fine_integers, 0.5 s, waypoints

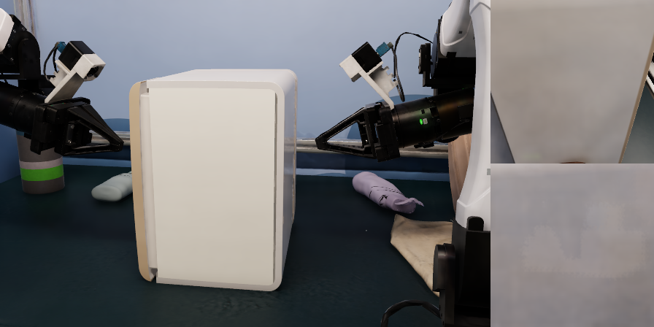R 287 -156 176, 0 97 -25, 100 -1 -5, 0. L 220 123 178, -10 -96 -26, -99 11 0, 0. Camera -396 -180 314, 95 19 -24, 20 -98 0
28708,-15564,17629,-14210,-13559,-10429,0,21956,12342,17781,13159,-14581,9989,0

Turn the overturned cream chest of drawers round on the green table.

28779,-12745,17565,-13434,-13858,-9955,0,22379,9172,17669,12023,-15173,9354,0
